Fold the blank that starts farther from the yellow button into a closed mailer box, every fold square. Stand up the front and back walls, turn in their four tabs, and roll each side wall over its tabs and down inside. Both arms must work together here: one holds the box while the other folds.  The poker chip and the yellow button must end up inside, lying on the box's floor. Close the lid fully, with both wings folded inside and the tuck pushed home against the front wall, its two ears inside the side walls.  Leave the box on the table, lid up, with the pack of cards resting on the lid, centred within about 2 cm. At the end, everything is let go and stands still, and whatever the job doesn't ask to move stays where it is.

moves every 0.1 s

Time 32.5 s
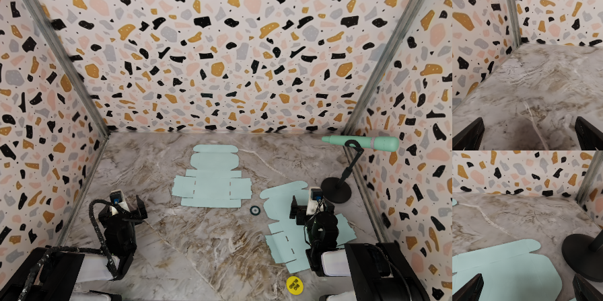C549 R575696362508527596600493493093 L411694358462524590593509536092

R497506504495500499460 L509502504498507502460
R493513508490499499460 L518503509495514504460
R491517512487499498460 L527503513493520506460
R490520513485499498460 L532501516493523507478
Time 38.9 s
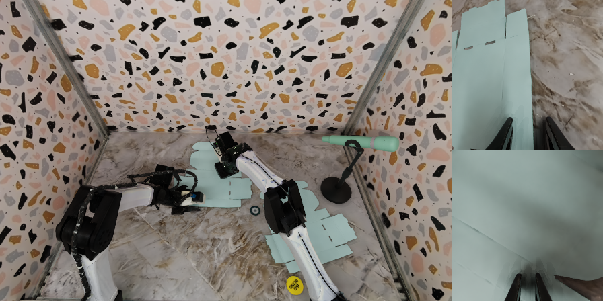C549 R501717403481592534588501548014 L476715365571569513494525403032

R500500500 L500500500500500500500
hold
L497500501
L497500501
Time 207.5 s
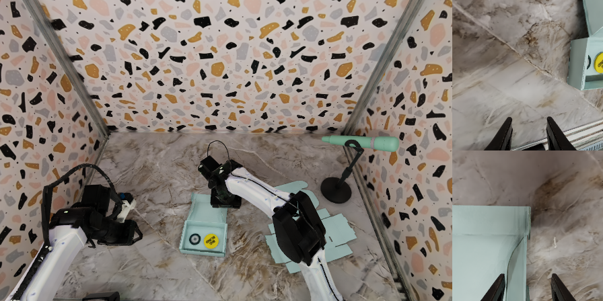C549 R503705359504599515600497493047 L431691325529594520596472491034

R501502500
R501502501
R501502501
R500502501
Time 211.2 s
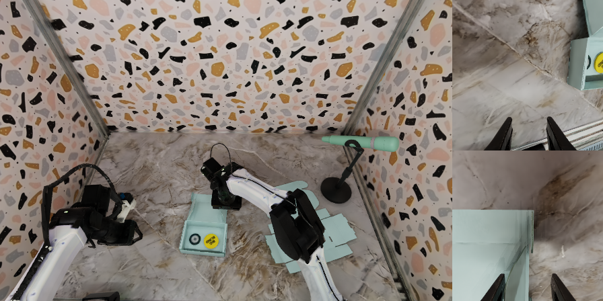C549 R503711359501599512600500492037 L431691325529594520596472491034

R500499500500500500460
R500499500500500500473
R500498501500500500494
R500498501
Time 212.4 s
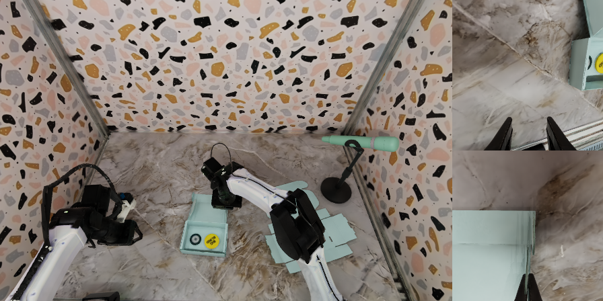C549 R503710359501599512600500492001 L431691325529594520596472491034

hold
hold
R498496507508501501499 L504497512499497501466
R496492513515502501499 L508493525499495502466
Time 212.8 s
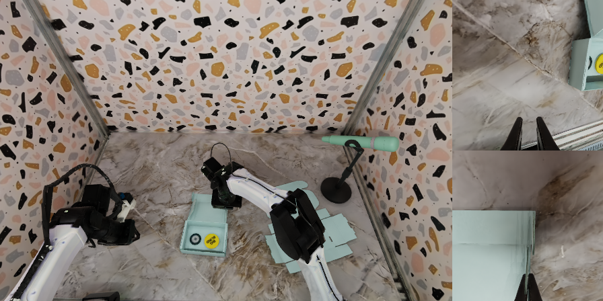C549 R503711360500599513600501491001 L432692326529594518596472493007

R497489512519502500499 L514489537498496503486
R499485511522502499499 L518486544500498504500
R499485510522502499499 L517487541500499504500
R499484509522502500499 L518488539499499504500
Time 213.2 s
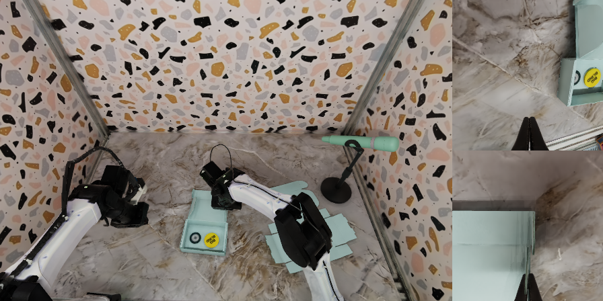C549 R503708361501596527600501491001 L438688338527595516596474493000

R499484508522502500499 L519489538499499503500
R499485508521502500499 L519490535498499503500
R499484507521502499499 L521492532498499503500
R500485507521502500499 L523494531498498503500
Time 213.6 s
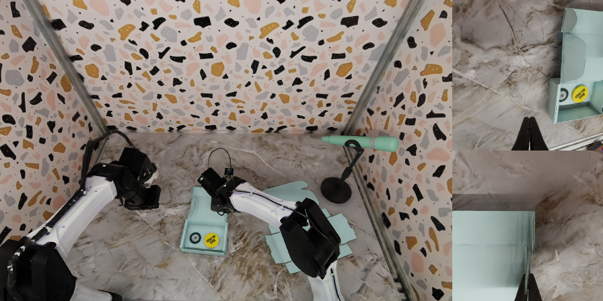C549 R503706361503591541600501491001 L446685350525596515597476493000

R500484506521503500499 L525495531498498503500
R501488503516502500499 L527498530498498502500
R502492499511501499499 L529500529498498502500
R502495496508501499499 L529501526498499502500
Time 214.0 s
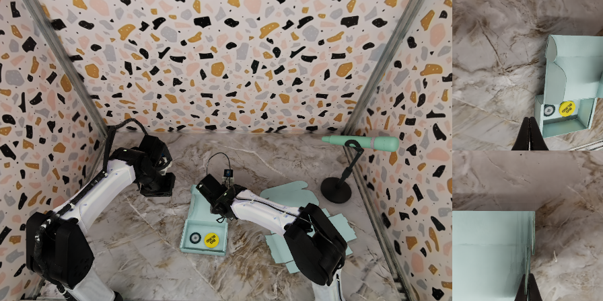C549 R503704360504586550600501492001 L456685360524596514597477493000

R502496497506501499499 L531502525498499503500
R503497497505501499499 L531503524497499503500
R503498498504501500499 L530504522497499503500
R503498498503501500499 L530505522497499503500
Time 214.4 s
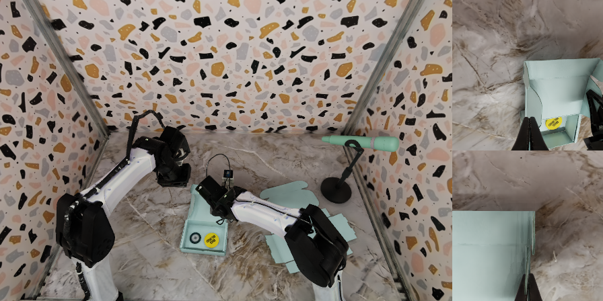C549 R503704360504585552600501492001 L467685369523596513597477492000

R502498498503501500499 L530506521497499503500
R502498498503501499499 L526506518498500503500
R502498498 L525511518501500501500
R502499499 L525516518504500500500
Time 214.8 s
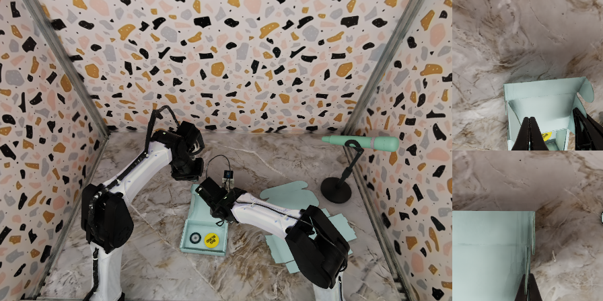C549 R503703360504584554600501491001 L476688376523596512597478492000

R502500499 L519523511503500500500
L515527507
L508528502501500501500
L504528499499500502500
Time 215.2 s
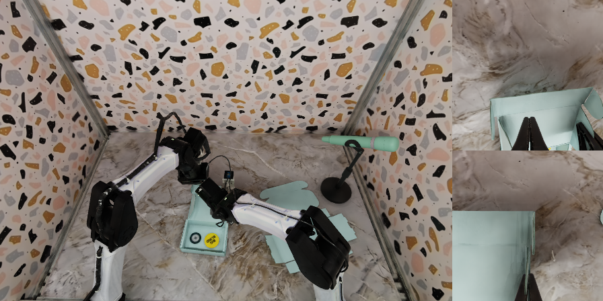C549 R503703360505584555600501491001 L480694376523596513597478491000

L504517502
L504518504
L503520504
L502520503
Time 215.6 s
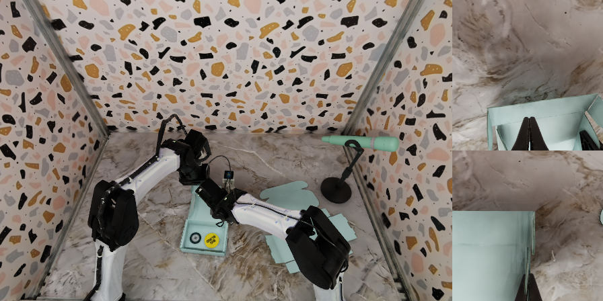C549 R503703360505584555600501491001 L480698377524596514597477491000

L502520502
L502518503
L502517502
L501516502
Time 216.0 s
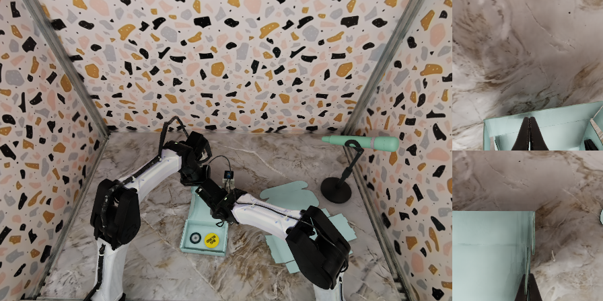C549 R503703360505584555600501491001 L481701378524596514597477491000

L500517499
L499517497498501502500
L500515497498501503500
L501512498
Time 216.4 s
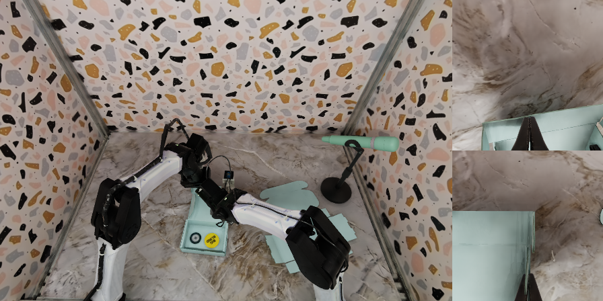C549 R504703360505584555600501491001 L481703378523596513597478491000

L501510498
L500509499
L500508499
L500508499
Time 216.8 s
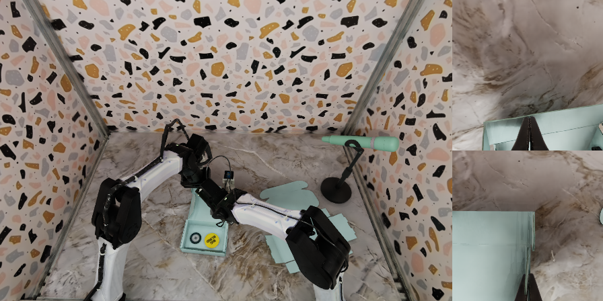C549 R504703360505584555600500491001 L480704378523597512597478492000

L500507499
L501506499
L501503499
L501502499
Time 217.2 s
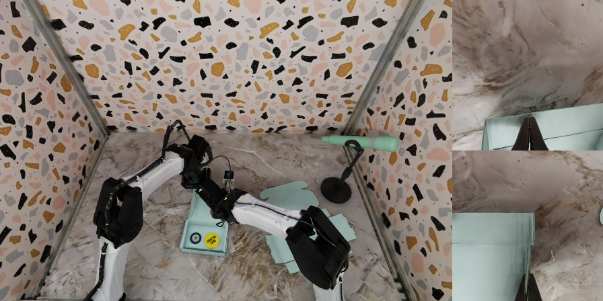C549 R504703360505584555600500491001 L480705378521597512598480491000

hold
hold
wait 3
R500500500500500500535 L498493495498500501540
R499500500500500500535 L495486490496500502540
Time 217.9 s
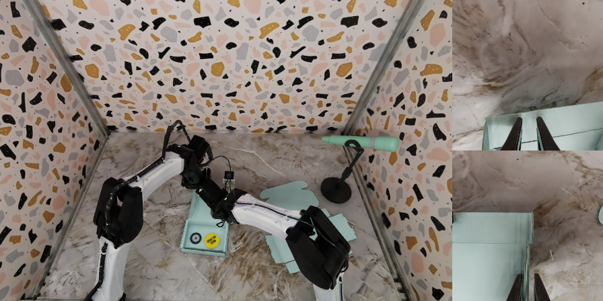C549 R504703359506584554600499491023 L480705377521597511598480491026

R502493494499500500523 L495472490496500501532
R503486488499501499500 L497458493498500501507
R500476483499500502500 L494454495502499504500
R494466481499499505500 L488459492503499509500
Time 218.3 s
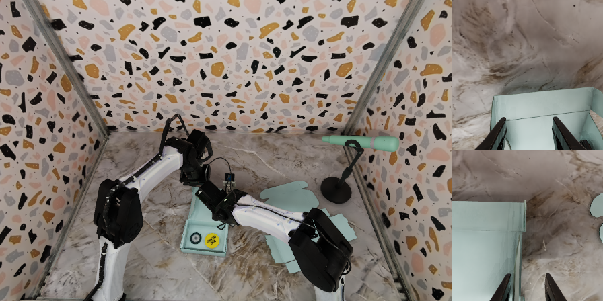C549 R506702355508586551600496492035 L479698376518598510598483491045

R490467487499497510500 L482470480502499516500
R488474492497496513500 L478472474503499519500
R485481496496495516500 L476472468504499521500
R483486495494493516500 L473473463504498522500
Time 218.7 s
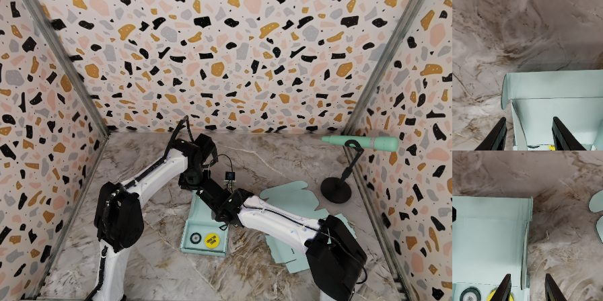C549 R504694351499587550600504495035 L476696369500600509599501488045

R489489497492492520500 L478476468503498517500
R493489499490491523500 L485480476503499511500
R496488500489490526500 L491488491505498504500
R493486501489489528500 L495494501506498499500
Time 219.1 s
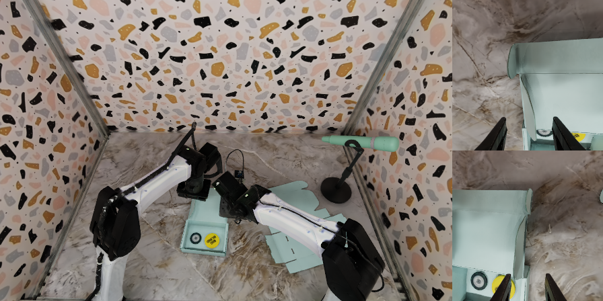C549 R508694350483590540598519497035 L473697362488599509598513485045

R489486500489488529500 L496500505507497495500
R488486499489487530500 L496505506507498493500
R488486499490486530500 L495506505506498491500
R489485499490486530500 L496505507506498489500
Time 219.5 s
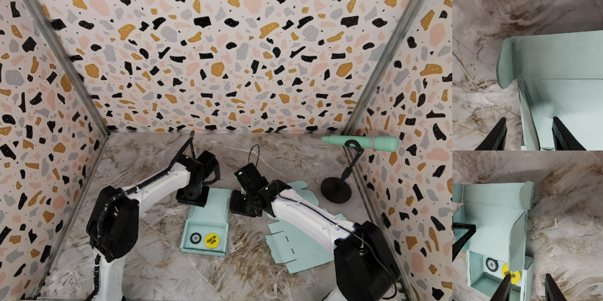C549 R511694350462588527591540498035 L471705360490599509598511486045

R489483500491486531500 L495499506505497491500
R489483500492486531500 L493494502503497494500
R490484500492485531500 L495487503503498495500
R491485500491485531500 L496483503503498496500
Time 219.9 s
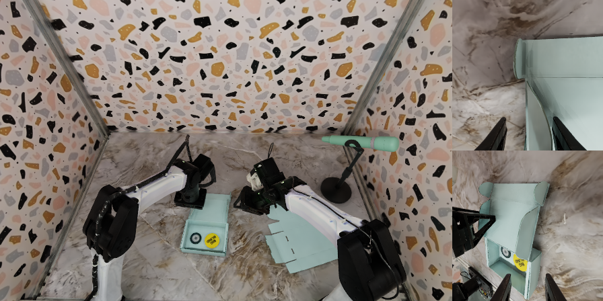C549 R513692351440579515580560498035 L470709360493599508599508487045

R492487500491485530500 L497482503504498496500
R494491499489486530500 L498481502504498497500
R495490498489486530500 L498481502504498497500
R496489498490487529500 L497481502503498497500
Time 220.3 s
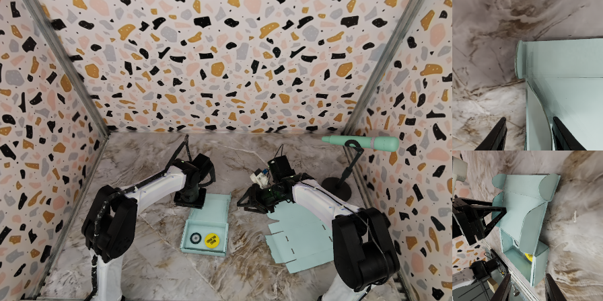C549 R515693351424565502565576495035 L470708361495599510599507487045

R495486498493489524500 L497483502503498497500
R493484502497492519500 L497490501
R493484505500494514500 L498497499
R495487507500497512500 L500502498
